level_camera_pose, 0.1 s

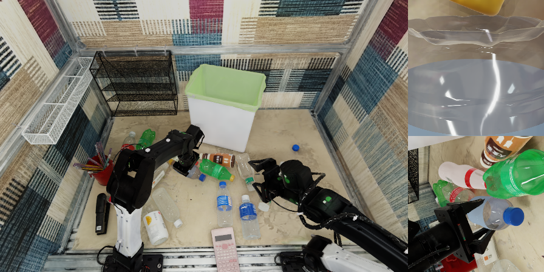R 161 658 360, -53 52 66, 22 84 -49, 87. L -86 819 479, -2 99 13, 54 -10 84, 54. Camera 868, -1 78 63, 100 2 0
R540665340447552566522584451087 L479705370498599513554490584054

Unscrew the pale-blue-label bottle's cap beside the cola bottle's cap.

R533663337435545562512586450088 L479694369504599515552485584047
